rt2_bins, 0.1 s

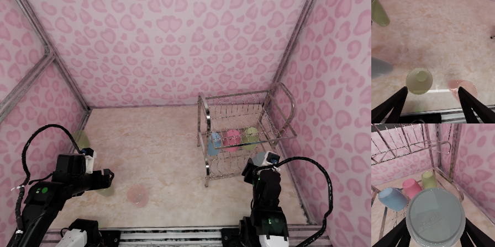R 222 -356 199, 90 -26 -34, -33 -93 -14, 73. L 193 270 172, 55 -12 -82, 3 -99 16, 93. Camera -132 -77 875, 64 1 -76, -1 -100 -2

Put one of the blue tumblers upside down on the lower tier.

0 129 123 127 124 129 126 167 127 130 127 131 130 127 0
